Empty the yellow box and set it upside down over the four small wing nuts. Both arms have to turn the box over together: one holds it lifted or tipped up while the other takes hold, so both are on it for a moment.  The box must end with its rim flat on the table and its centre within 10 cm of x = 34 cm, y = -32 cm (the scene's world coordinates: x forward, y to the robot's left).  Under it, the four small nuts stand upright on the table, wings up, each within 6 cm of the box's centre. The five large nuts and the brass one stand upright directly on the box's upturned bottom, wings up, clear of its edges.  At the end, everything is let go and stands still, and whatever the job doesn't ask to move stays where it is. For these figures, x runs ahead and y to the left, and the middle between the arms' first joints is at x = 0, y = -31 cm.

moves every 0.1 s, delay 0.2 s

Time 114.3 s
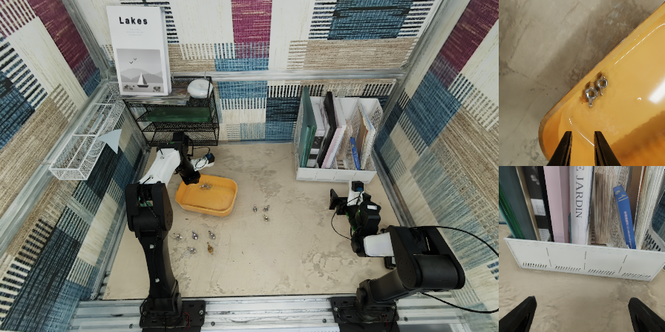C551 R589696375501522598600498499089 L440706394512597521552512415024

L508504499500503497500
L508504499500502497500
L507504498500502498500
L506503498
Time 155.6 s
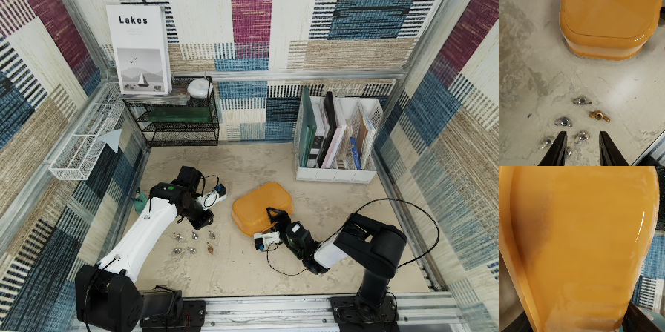C551 R515709354451532581484405528071 L461688340524595519563499422034

R501504499
R501504499
R501504500
R501504499
R501504500
R501504500
R501504500
R500504499
R501504499
R501504500
R500504500
R500504500
R501504499
R501503499
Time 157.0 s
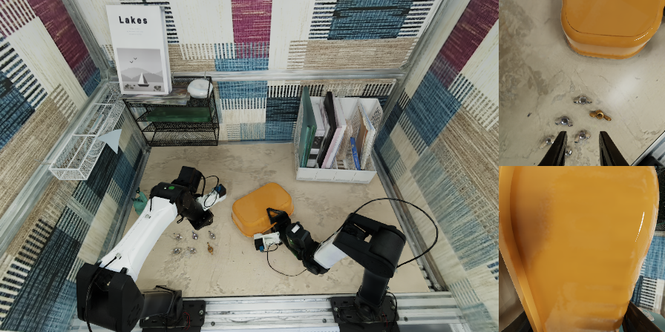C551 R515709354451532581484405527071 L461689340524595519563499422034

R501503499
R501503499
R500501500498500498519 L500506499500500500528
R500499500497500498519 L500513499500500500528
R499495501496500498514 L500517500500500500515
R497486503498500500500 L501516505
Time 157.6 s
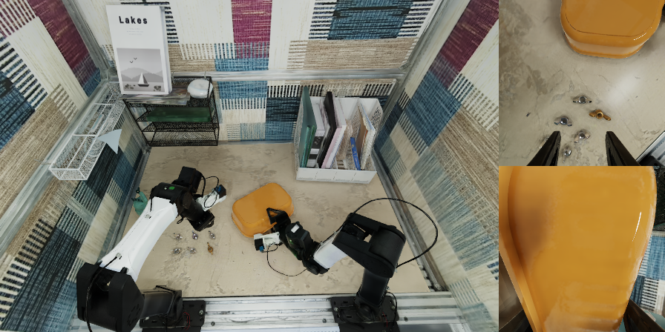C551 R515711354452534581483406529081 L461690340523596517563499422054

R500488499492500496500 L502515508504500499500
R502490495488500494500 L502516509504501499500
R507490487489499495500 L502517508504501499500
R511490480492499497500 L502516509504500499500
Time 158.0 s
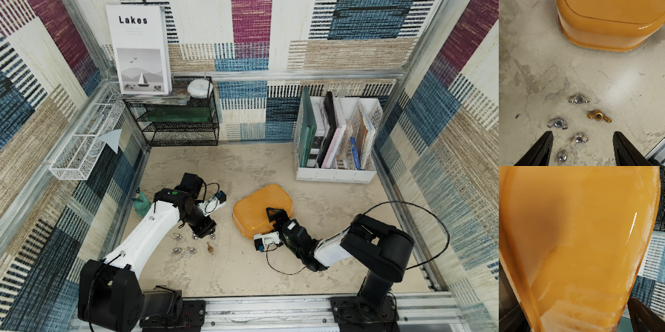C551 R516712353455544578477410537088 L460697338523596515563497423061

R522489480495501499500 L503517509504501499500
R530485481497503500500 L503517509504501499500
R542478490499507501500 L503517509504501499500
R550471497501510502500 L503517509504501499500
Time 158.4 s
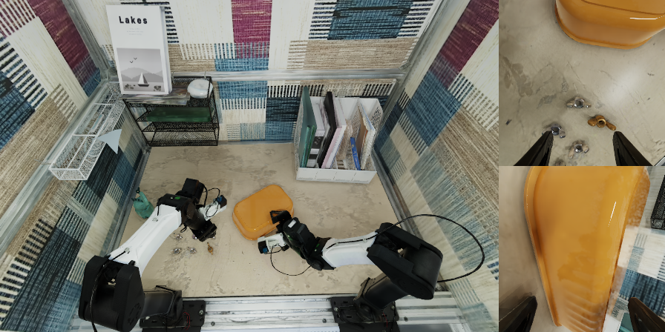C551 R522711347459555573472417548088 L460704338523596515563497423061

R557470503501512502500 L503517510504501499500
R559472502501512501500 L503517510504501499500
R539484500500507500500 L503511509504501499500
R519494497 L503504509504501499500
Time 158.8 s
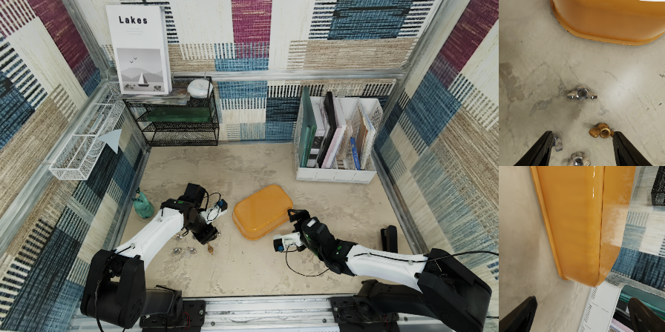C551 R537703346467554577479416550088 L460709338523596515563497423061

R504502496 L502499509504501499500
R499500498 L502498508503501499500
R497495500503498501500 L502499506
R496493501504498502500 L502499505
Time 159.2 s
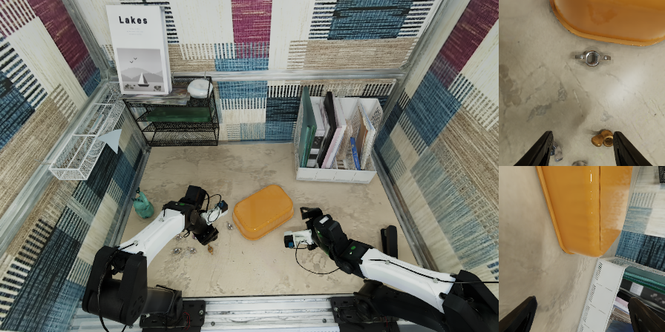C551 R546702346473557577481418554088 L460712339523596517564498423061

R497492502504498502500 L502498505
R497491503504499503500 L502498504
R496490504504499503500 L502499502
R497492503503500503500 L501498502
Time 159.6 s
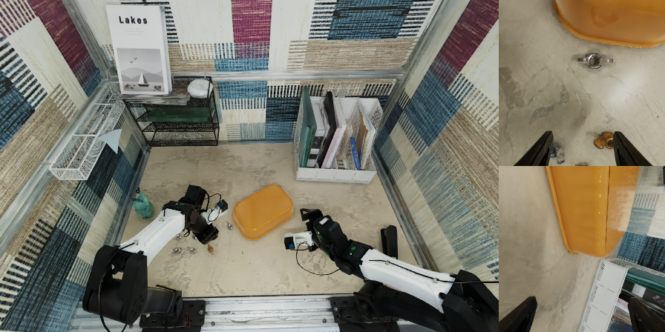C551 R545702345472557577479418553088 L460712339523596518563499422061

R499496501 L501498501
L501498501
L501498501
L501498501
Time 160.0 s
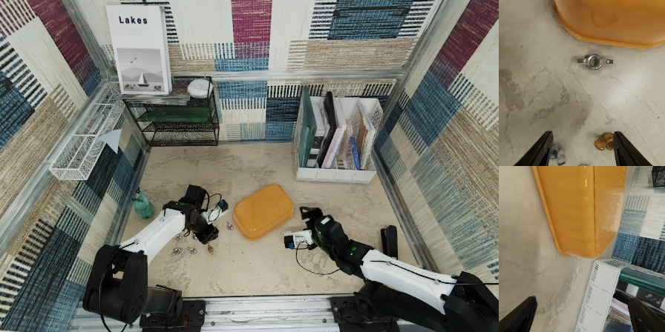C551 R545700346470554579481416550088 L461712340524596518563499422061

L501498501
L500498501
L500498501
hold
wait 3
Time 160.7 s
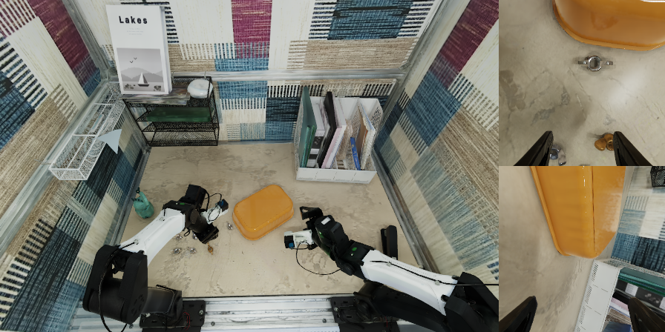C551 R545700346470554579482416550088 L461711340524595518563499422061

L518498509
L537495520
L549501526
L548509527500498501500
L526511517500496502500
L510508511501495502500
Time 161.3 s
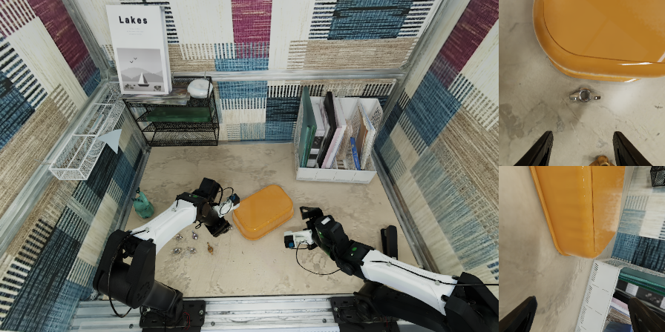C551 R545700346470554579482416551088 L475711346526595516559498419061

L500502506502495502500
L498501505502496502500
L498501504502497502500
L498501504502498502500
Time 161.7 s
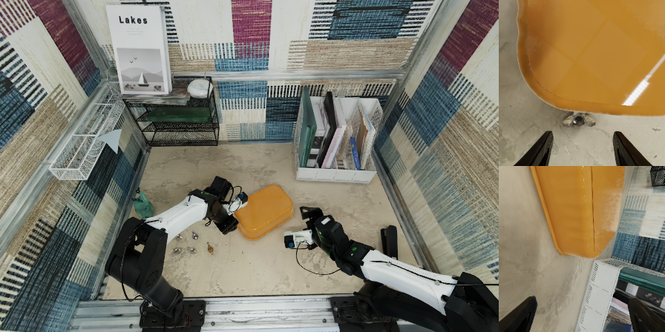C551 R545700346470554579482416551088 L478712348525595516560497420061

L499501503
L499501502
hold
hold
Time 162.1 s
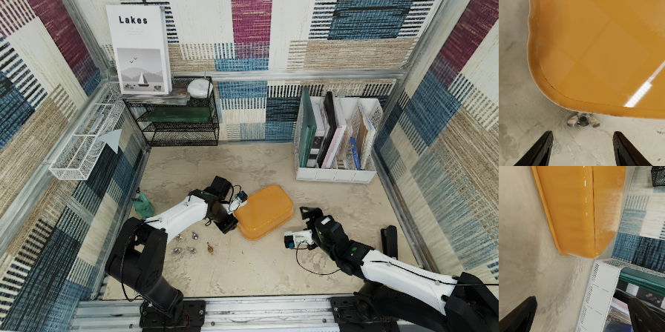C551 R545700346470554579482416551088 L477712349524595519562500422061

hold
L501501499
L501501499
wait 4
L502506499499502499500
L503512498499505499500
L503517498499505499500
L502520497499504499500
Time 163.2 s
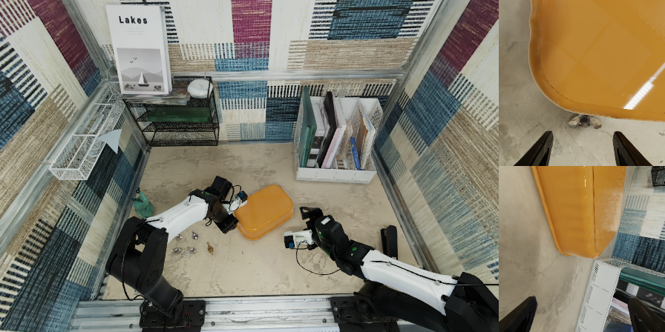C551 R545700346470554579482416551088 L477713350523596519562500422061

L501522495499503499500
L500522495
L500516495
L501510496
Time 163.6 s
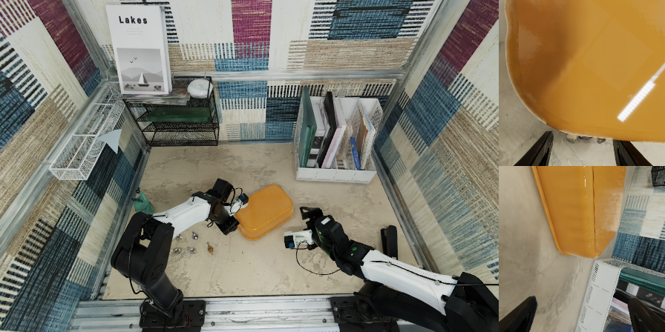C551 R545700346470554579482416551088 L478718350523596518561500421061

L501505497
L500504496
L500505494
L499505493
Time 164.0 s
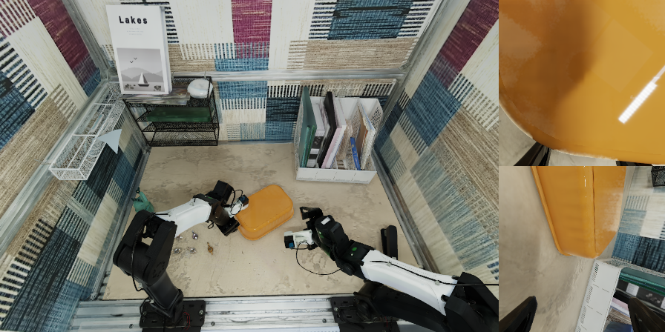C551 R545700346470554579482416551088 L478720350524595519561501420061

L499504494
L499503496
L500501498
hold
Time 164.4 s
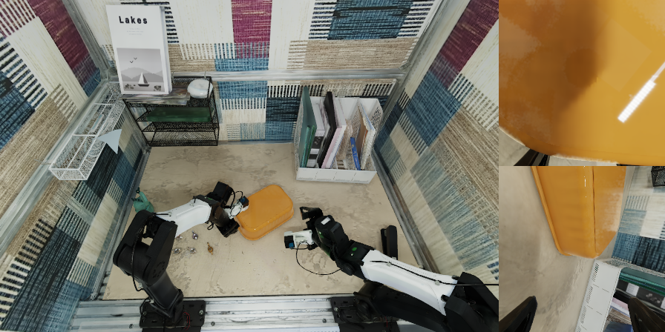C551 R545700346470554579482416551088 L478721349524595517559499419061

hold
L499500500500500501495
L499500500500500501495
L499500500500500501492
